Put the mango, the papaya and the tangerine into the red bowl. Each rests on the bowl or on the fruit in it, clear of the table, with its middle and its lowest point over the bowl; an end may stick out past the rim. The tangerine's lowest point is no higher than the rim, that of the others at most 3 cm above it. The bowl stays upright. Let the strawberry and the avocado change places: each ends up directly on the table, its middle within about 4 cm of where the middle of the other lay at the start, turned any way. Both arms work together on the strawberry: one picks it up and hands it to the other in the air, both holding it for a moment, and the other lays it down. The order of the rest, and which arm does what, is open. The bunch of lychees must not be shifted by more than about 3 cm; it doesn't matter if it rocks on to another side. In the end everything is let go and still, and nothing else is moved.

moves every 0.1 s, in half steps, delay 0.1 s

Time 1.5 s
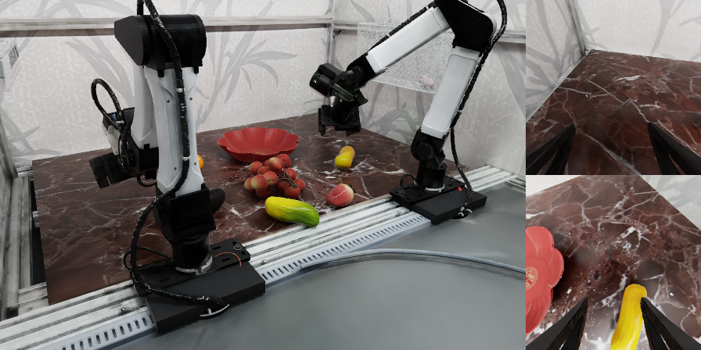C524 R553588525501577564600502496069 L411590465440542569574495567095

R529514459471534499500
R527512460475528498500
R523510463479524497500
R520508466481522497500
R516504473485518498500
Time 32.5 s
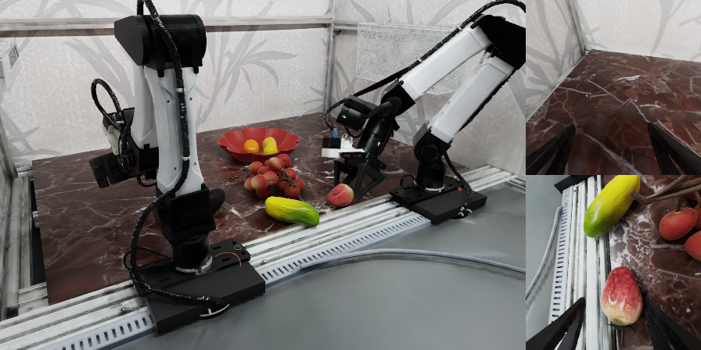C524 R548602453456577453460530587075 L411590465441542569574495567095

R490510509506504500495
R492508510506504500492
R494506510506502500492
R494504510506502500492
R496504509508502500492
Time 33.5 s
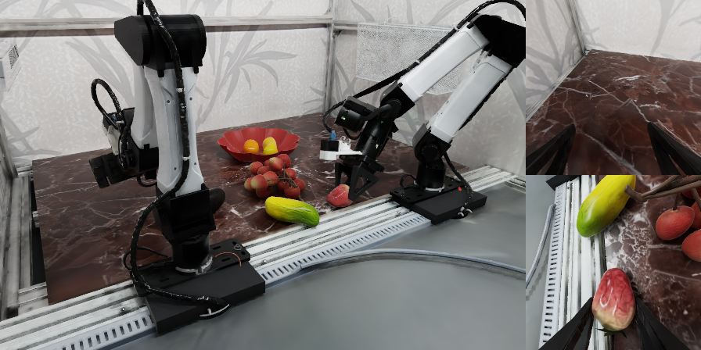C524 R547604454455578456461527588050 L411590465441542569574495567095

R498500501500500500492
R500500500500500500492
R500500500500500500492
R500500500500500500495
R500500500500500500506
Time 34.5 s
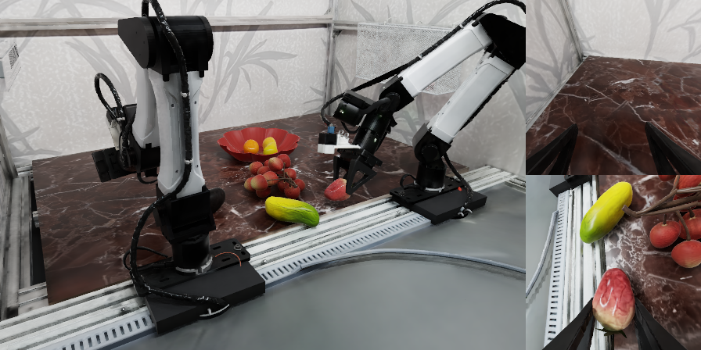C524 R544598455454578457461526588047 L414585465443537574579498562086

R452426500485500490500 L556474500494540522492
R460438496482500486500 L547488498492536519492
R457438493478500487500 L548490495493538520495
R452436492476500488500 L554484494494542522500
R444438492472500489500 L561480494496548526500
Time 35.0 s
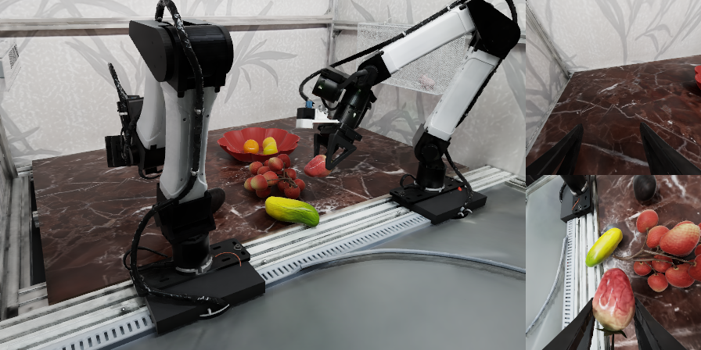C524 R531584457457577453462532587047 L423577465458529586591511540075

R443438494472500487500 L563480496497550528500
R439444495470502487500 L565488495495550528500
R437446498470502487500 L569492494495552526500
R435454498468502488500 L570494492495552526500
R434458501468502488500 L570496490495552526500
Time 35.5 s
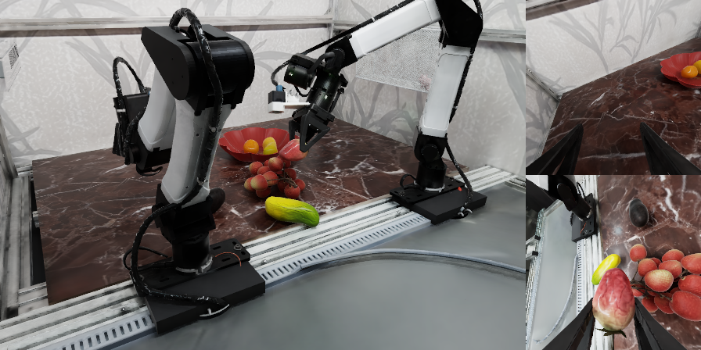C524 R517576458461573445465544583047 L432571465477523594595526517074

R432466501468502488500 L572500489495552526500
R432470501470502487500 L572500489495554526500
R435478503470500487500 L570500490496554526500
R439484504472500489500 L569496488497554528500
R447490504475502490500 L568490490499552529500
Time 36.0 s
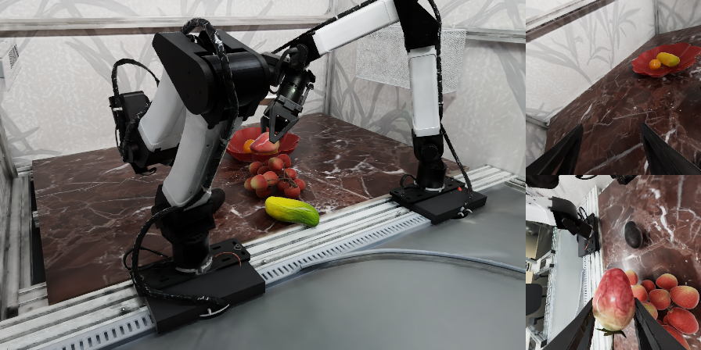C524 R501574461464568436470556577047 L443571464501523597591541489074

R455494502475502490500 L568482490501552529500
R461492502477500492500 L569486488501552529500
R461492502480500493500 L571490485499554527500
R468490502482500494500 L572496483499554527500
R473490499484500496500 L578498481498554525500
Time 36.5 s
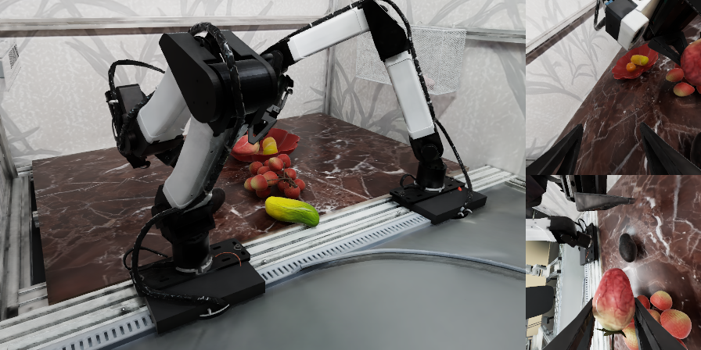C524 R489576463467564431473564572047 L453568462526526593572559464074

R485488498484500496500 L583502478498554523500
R495486495487500497500 L585502476498554523500
R503484495489500497500 L580502475499552521500
R503484495489500497500 L576502474499546519500
R503484495489500499500 L560504476497536511500
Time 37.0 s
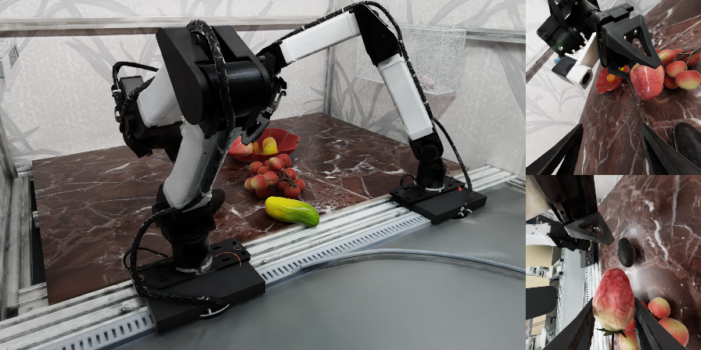C524 R487576463467563430473565571047 L465568460545532583549569447074

R501484496489500499500 L552506478496530507500
R501488498491500498500 L544502480497524505500
R501492498493500498500 L542500481497522503500
L535498484496518501500
L529494486498514501500
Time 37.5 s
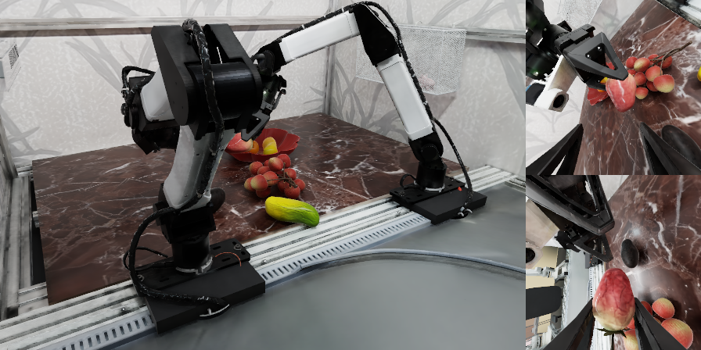C524 R487574463468560427474569568047 L473570458555537575534572440074

L527494487498514501500
L527494487498512501500
L527496487496512501500
L522494490496510499500
L514494492496506499500
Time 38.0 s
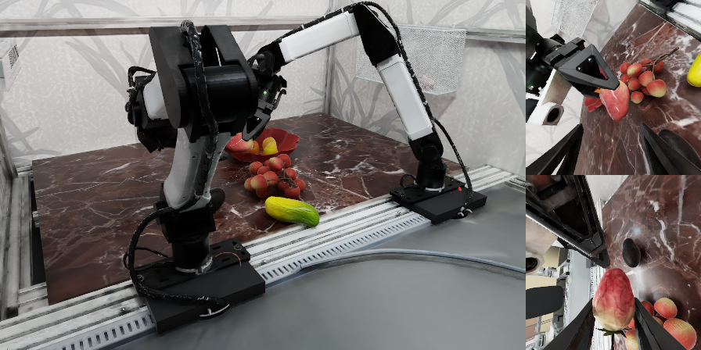C524 R487574463468559426474569567047 L476570457558538572528573438074

L511494493495504497500
L508496492495504497500
L508496492495504495500
L509496494497502495500
L507496494497502495500
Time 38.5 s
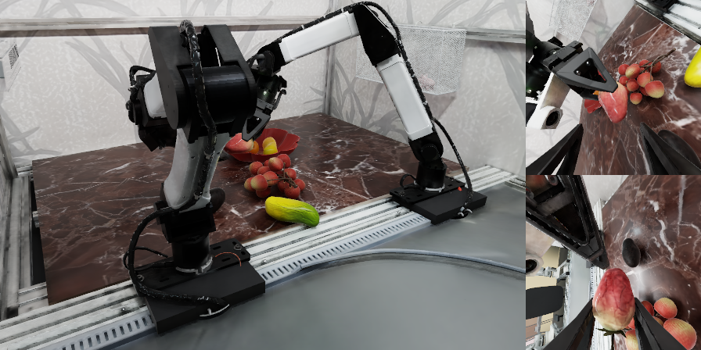C524 R487574463468559426474569567047 L477570457559539571527573438074

L507498494
L505498497
L505496497
L504494499
L504494499
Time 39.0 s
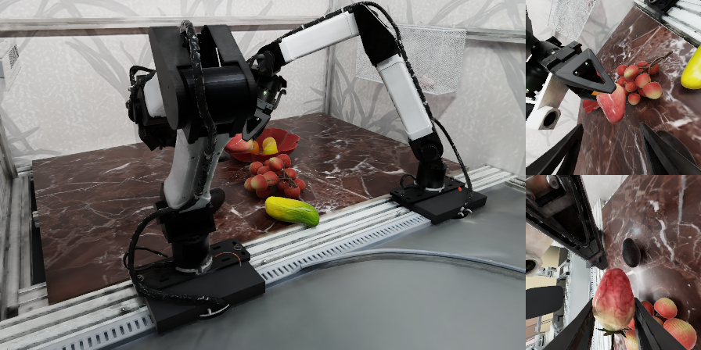C524 R487574463468559426474569567047 L477570456559540570528572436074

L502496499
hold
hold
hold
hold
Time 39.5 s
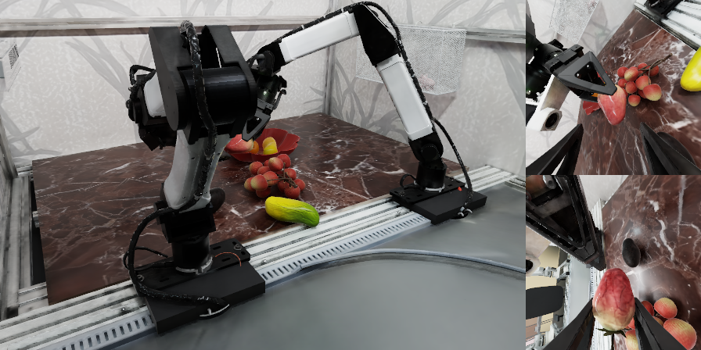C524 R487574463468559426474569567047 L478570456560539570528572436074

L510506514
L519512526
L524518535
L517528539499492502500
L504532532497490503500
L499530529499488504500
